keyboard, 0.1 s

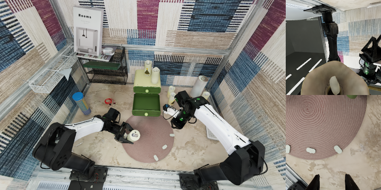R 200 649 344, -18 98 10, 66 4 75, 38. L -42 653 263, 92 7 -39, 40 -13 91, 52. Camera 817, 1 75 66, 100 -1 0

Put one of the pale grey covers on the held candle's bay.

R> d4 f17 w2 q6 l2 L> x41
